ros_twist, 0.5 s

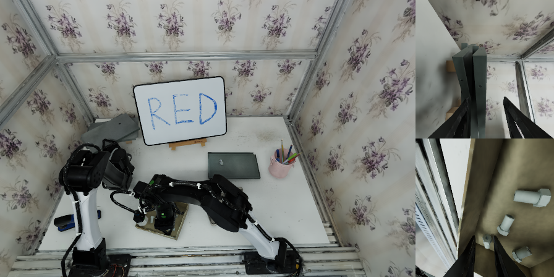R 120 77 25, -26 0 -97, 97 0 -26, 26. L 475 380 103, 75 66 0, -1 1 100, 51. Camera -146 -66 863, 65 -2 -76, -2 -100 0

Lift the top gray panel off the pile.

right_twist: {linear: {x: 0.000, y: 0.000, z: -0.001}, angular: {x: 0.00, y: 0.00, z: 0.00}}
right_gripper: {position: 0.026}
left_twist: {linear: {x: 0.000, y: -0.001, z: 0.001}, angular: {x: 0.01, y: 0.00, z: -0.01}}
left_gripper: {position: 0.050}
